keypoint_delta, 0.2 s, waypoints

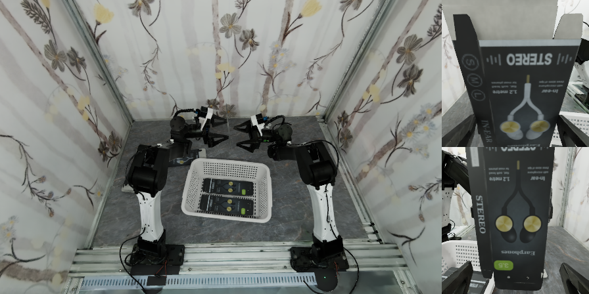R 63 675 584, -99 -10 -7, -7 6 100, 94. L 7 622 576, 100 -8 -1, -1 -3 -100, 89. Camera 883, -1 79 61, 100 2 0

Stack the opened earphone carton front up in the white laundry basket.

R487500495506496488496507496 L507499497497500501501500492
